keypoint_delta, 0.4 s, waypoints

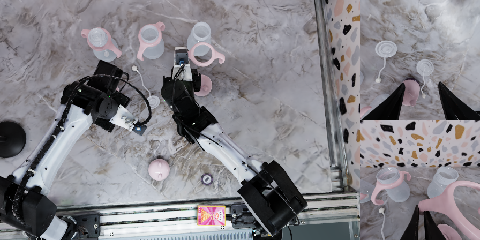R 11 815 253, -6 43 90, 100 0 7, 10. L -175 860 109, 10 99 -1, -51 5 -86, 63. Camera 943, 1 99 10, 100 -1 0

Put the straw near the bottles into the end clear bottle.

R499498500511499502491499500 L499503496498497494494504486
